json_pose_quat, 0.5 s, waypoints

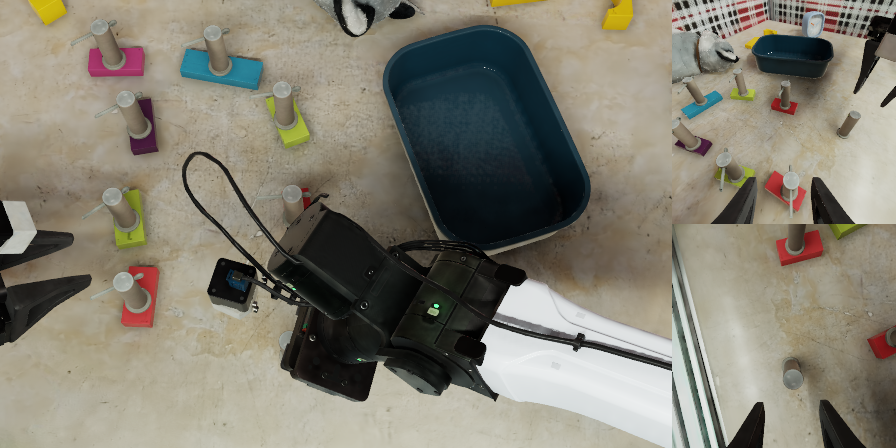R 177 32 110, 13 45 -88, 96 -28 0, 37. L 231 235 154, 41 -81 -42, -89 -45 0, 37. Camera -2 0 853, 36 0 -93, 0 -100 0
{"right": {"position": [0.177, 0.032, 0.110], "rotation": [0.144, -0.775, -0.584, -0.193], "gripper": 0.037}, "left": {"position": [0.231, 0.235, 0.154], "rotation": [0.282, 0.716, -0.443, 0.459], "gripper": 0.037}}

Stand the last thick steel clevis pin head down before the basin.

{"right": {"position": [0.175, 0.020, 0.130], "rotation": [0.145, -0.773, -0.587, -0.192], "gripper": 0.038}, "left": {"gripper": 0.038}}
